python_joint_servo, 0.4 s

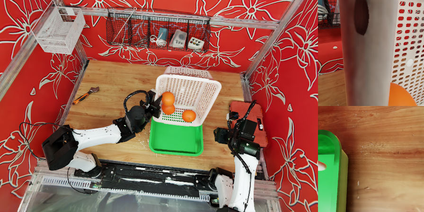R joints -14 45 42 -55 -17 -7, 212 -306 162, 59 16 -79, 2 -98 -19, 60. L joints -53 80 41 36 -26 -1, 318 12 264, 90 -44 -4, -44 -90 1, 9. Camera -154 -16 971, 51 3 -86, 10 -100 2
right.servo_j([-0.248, 0.782, 0.741, -0.965, -0.296, -0.123])
right.gripper.move(0.060)
left.servo_j([-0.917, 1.388, 0.720, 0.629, -0.458, -0.015])
left.gripper.move(0.009)

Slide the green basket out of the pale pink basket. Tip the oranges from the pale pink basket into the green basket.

left.servo_j([-0.970, 1.363, 0.632, 0.862, -0.524, 0.109])
left.gripper.move(0.000)
